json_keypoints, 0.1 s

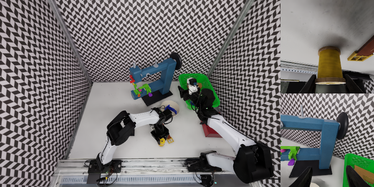R 407 -207 302, 94 31 -11, 32 -93 16, 64. L 139 -61 56, -40 -24 -88, 49 -87 1, 45. Camera -120 72 884, 63 1 -78, -1 -100 -2
{"right": {"points": [293.2, -244.0, 314.5, 393.0, -167.6, 295.3, 420.2, -246.0, 308.4]}, "left": {"points": [187.0, -33.3, 162.6, 154.7, -89.8, 56.7, 122.6, -33.1, 56.2]}}

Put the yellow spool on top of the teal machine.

{"right": {"points": [293.2, -244.0, 314.5, 393.0, -167.8, 295.4, 420.1, -245.9, 308.5]}, "left": {"points": [187.7, -33.9, 171.1, 144.5, -71.8, 65.3, 134.6, -54.4, 65.0]}}
